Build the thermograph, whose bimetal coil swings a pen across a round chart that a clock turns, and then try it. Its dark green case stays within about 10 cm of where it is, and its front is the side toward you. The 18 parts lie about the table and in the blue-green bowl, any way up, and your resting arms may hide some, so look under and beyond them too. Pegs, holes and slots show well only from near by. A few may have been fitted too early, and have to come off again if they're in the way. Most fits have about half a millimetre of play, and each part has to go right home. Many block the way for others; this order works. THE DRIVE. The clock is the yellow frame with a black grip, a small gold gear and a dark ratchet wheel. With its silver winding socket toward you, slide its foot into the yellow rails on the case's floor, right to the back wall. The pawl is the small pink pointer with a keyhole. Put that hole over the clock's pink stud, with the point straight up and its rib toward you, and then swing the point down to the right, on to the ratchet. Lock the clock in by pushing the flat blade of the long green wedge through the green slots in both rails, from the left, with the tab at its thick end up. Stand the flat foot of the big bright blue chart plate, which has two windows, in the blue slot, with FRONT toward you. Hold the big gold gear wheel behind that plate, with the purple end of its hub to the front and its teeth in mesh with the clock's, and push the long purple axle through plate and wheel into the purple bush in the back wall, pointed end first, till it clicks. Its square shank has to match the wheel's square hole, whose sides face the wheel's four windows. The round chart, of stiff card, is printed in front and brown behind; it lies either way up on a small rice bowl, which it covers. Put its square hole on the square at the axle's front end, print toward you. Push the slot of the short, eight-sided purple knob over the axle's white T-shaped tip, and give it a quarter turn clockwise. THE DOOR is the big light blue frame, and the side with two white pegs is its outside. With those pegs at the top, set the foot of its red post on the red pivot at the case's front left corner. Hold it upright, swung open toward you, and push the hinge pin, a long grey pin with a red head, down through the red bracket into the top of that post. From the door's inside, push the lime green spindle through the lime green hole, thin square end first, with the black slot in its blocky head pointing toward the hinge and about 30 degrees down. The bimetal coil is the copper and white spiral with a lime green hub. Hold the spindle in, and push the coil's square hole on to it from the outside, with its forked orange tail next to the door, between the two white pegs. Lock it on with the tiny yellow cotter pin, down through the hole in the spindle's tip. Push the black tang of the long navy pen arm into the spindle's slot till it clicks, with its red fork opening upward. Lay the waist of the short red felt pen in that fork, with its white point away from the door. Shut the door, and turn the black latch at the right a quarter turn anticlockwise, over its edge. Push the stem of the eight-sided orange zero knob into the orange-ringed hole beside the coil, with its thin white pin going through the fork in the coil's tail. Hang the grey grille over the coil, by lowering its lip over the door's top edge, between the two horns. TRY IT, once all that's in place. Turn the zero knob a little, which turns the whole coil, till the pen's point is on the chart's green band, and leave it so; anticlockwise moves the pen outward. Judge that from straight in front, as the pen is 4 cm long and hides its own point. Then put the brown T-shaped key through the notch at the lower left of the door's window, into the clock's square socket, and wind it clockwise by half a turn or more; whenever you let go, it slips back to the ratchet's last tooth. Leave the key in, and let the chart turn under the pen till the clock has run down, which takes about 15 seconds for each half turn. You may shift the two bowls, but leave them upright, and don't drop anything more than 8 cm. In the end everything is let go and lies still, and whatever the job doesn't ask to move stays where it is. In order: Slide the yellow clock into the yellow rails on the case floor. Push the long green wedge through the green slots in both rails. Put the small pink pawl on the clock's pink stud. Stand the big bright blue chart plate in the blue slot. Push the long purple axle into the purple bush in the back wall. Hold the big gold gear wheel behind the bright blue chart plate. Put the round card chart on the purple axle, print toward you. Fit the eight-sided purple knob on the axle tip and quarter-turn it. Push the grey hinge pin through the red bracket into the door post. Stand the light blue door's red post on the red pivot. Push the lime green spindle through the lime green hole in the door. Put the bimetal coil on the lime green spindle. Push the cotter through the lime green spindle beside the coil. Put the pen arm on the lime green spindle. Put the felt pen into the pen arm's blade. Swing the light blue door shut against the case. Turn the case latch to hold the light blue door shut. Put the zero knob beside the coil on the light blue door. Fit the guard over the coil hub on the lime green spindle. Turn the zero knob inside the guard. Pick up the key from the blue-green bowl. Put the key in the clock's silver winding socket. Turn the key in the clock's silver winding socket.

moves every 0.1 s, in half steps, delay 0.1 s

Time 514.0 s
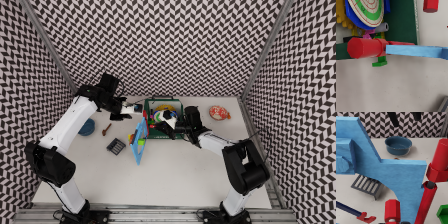C550 R483668365404522517516493598012 L455657373540586530493536407020

R505532493 L497498487495502494500
R505532493496500495490 L497496487495502494500
R506532492496502495490 L498494486495502494500
R505530490495502494490 L497496484496502495500
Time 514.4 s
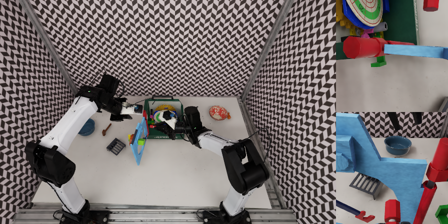C550 R483668365404522517516491598012 L455658374540586530493536407020

R505526493496502495490 L497496484495502497500
R502514496 L497494484495502497500
R502510499 L497490484496502495500
R502506499 L497490487
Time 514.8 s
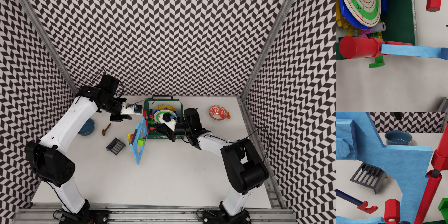C550 R484671365405524518516492598012 L455659373541586529493535407020

L499490490
L499492493
L500494497
hold
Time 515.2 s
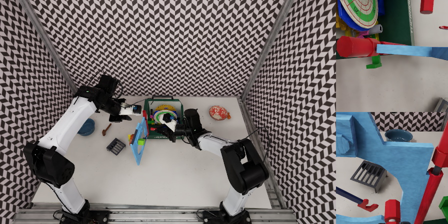C550 R484672365405524518516493598012 L454658372543586528493534406020

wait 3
R489500499
R479504500
R469504498499500498490
R469502501
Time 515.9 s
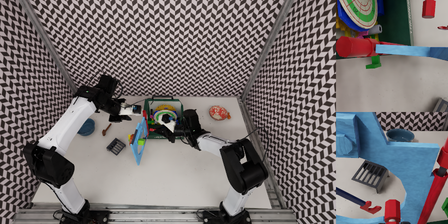C550 R482673363405525517515493599012 L454658371543586528493534406020

R474494507500500500490
R478488508
R479486510
R481486509
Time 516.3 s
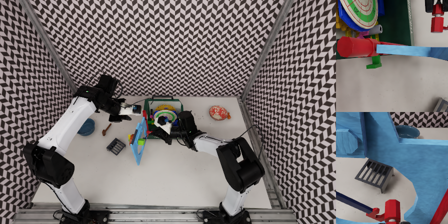C550 R478675362405527515514493599012 L454658372543586528493534406020

R482488507
R487490506501500504490
R491488508
R494486508
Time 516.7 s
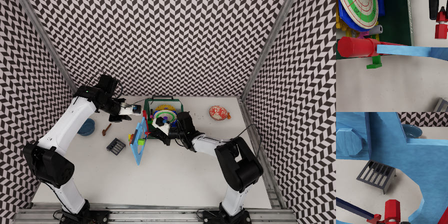C550 R477676361405527515514494599012 L454658372543586528493534406020

R494486508
R494486508
R494486508
R494486508
R495486507
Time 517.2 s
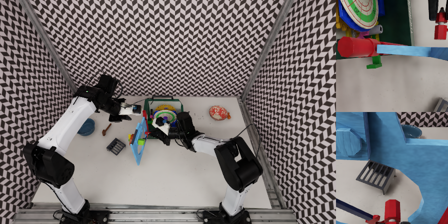C550 R476676362405527515514494599012 L454658372543586528493534406020

R495486507
R497490503
R498494501
hold
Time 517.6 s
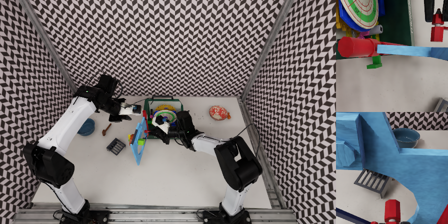C550 R476675363405526516514494599012 L454658372543586528493534406020

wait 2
R499500498
R499500496
R499502496
R499504496
R500504494
R500506494
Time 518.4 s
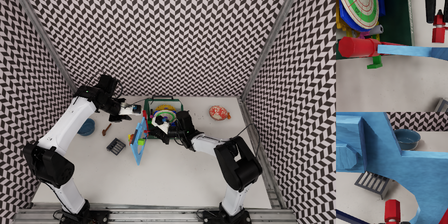C550 R476674362404525515514493599012 L454657372543586528493534406020

R501510492
R502512490
R503514492
R506514492
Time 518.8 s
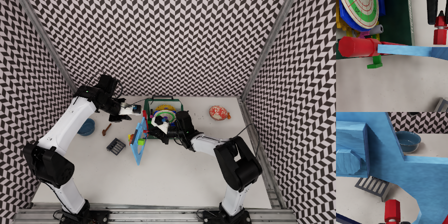C550 R475674362404524515514492599012 L454657372543586528493534406020

R506516492
R506518492
R506518492
R506512495
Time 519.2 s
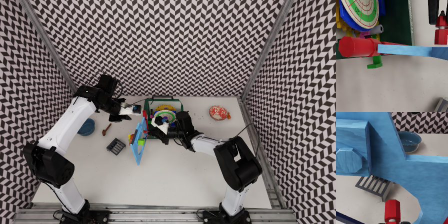C550 R475675362404525515513493599012 L454657372543586528493534406020

R503504497
hold
hold
hold
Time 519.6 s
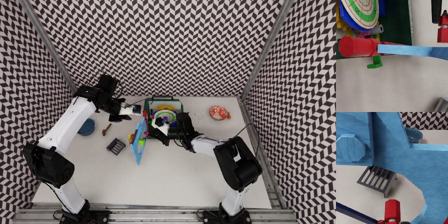C550 R476676361405526515514494599012 L454657372543586528493534406020

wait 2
R502498499
R500498497
R500500497
R499498496
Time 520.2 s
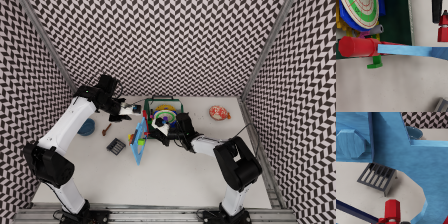C550 R476677361405526515514494599012 L454657372543586528493534406020

R499498496
R499498496
R500498494
R500500494
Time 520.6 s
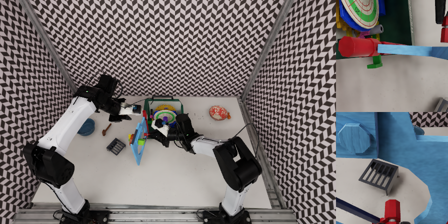C550 R475678360405527515514495599012 L454657372543586528493534406020

R500498497
R500494500
R501492502
R501492502
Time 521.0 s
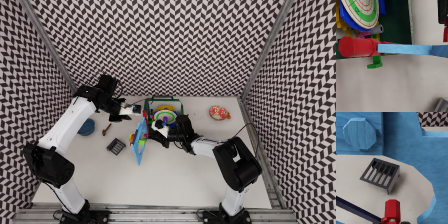C550 R476678359405526515514495599012 L454657372543586528493534406020

R501494502
R500494500
R501496502
R500496500
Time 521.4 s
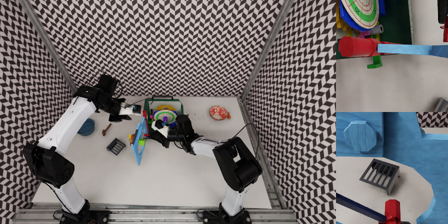C550 R476678359405526515514494599012 L454657372543586528493534406020

hold
hold
hold
hold
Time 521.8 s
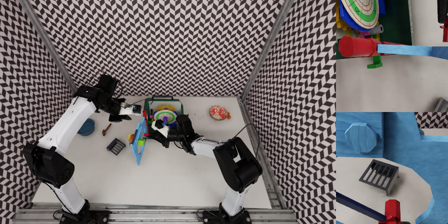C550 R476677359405526515514494599012 L454657372543586528493534406020

hold
R500500500500500500516
R500500500500500500516
R500500500500500500513
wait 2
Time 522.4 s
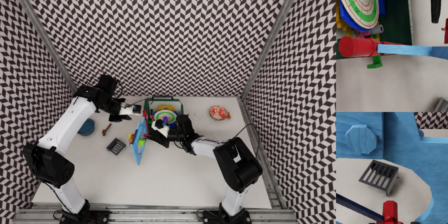C550 R476677359405526515514493599027 L454657372543586528493534406020

hold
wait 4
R506500498500500500517 L504498505503500485479
R511500498497498500517 L506496510505498469479
R520498496497496500509 L493508504500496457494
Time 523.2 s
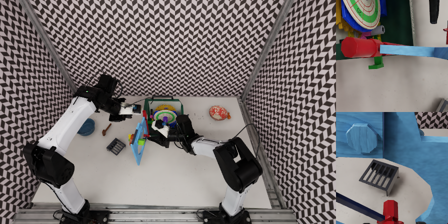C550 R476677359405526515514494599039 L454658373544585529493535407003

R526496493 L479508494498492452500
R540480497498498504500 L472498490501490449500
R551466501498502507500 L474494488504490446500
R559458504495512515518 L478492496505490445500
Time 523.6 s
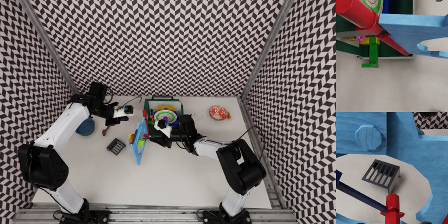C550 R479675359404525515514494599043 L448665373557577529506531405000

R564458503490518522518 L477492504508488445500
R554472501484522527509 L486502515511488445500
R545474506479526531500 L496510517512490447500
R533476508481526533500 L517524507509494450500
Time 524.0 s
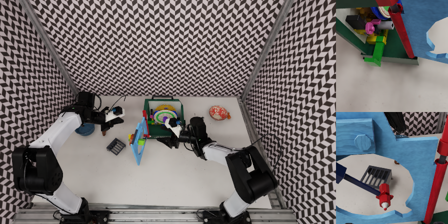C550 R489671358404517524524502597061 L442671374570562535523527406000

R527472513481528533500 L530532501508498454500
R523470517487526527500 L533526495506500461500
R525472520485528529500 L536526487506502461500
R529476518484532530500 L543534479503506461500
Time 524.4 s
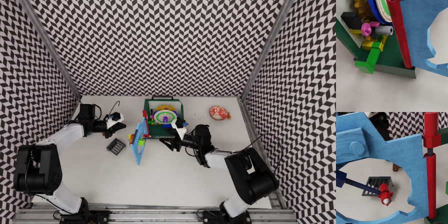C550 R492671357406508533534517593061 L444680373579548538531522408000

R524480516487526525500 L535528480502506469500
R523480517487526525500 L536528469499508472500
R524478519488526526500 L536522456501510470500
R522484516488524523500 L533522450499510472500
